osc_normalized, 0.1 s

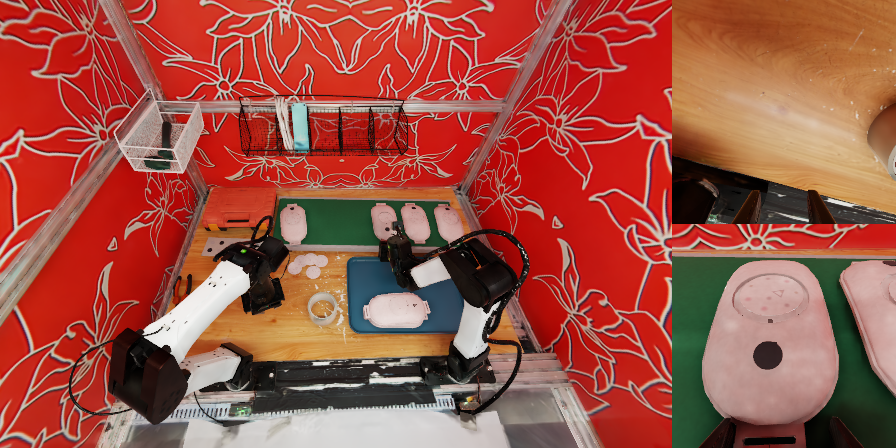R 420 -175 45, 89 -2 -46, -2 -100 1, 58. L 150 224 120, 0 0 -100, 34 -94 0, 30. Camera -150 61 856, 63 -4 -78, -3 -100 2

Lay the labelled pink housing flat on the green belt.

[-0.038, -0.004, 0.040, 0.002, -0.005, -0.002, -0.28, 0.000, 0.000, 0.000, 0.000, 0.000, 0.000, 0.35]
